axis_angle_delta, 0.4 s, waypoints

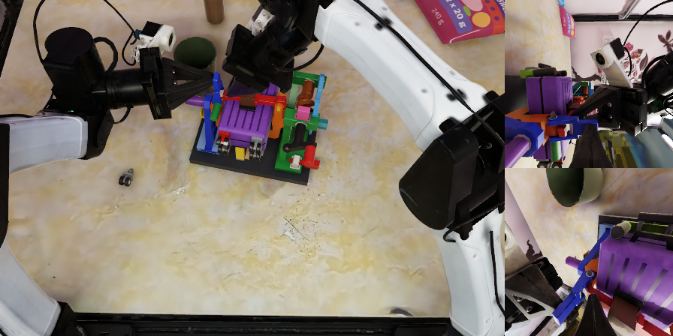R 377 50 167, -4 55 -83, -16 -83 -54, 0. L 382 93 183, 17 -99 -4, 0 -4 100, 0. Camera -2 12 712, 41 1 -91, 1 -100 -1

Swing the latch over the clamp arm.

right position: -0.4 -0.7 -1.1; rotation: -0.62 0.75 -0.24 3.0
left position: 0.2 0.0 0.2; rotation: -0.52 -0.08 0.85 0.4
